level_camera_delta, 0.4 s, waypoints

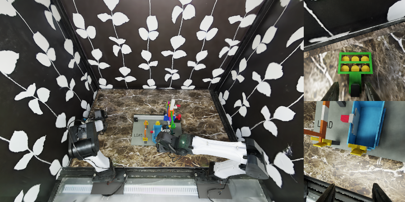R 65 753 266, -33 88 33, 94 30 15, 51. L -424 844 414, -64 74 20, 30 0 95, 36. Camera 883, 1 77 63, 100 -1 0

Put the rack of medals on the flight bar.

R500500500500500500501 L501508502499501499501
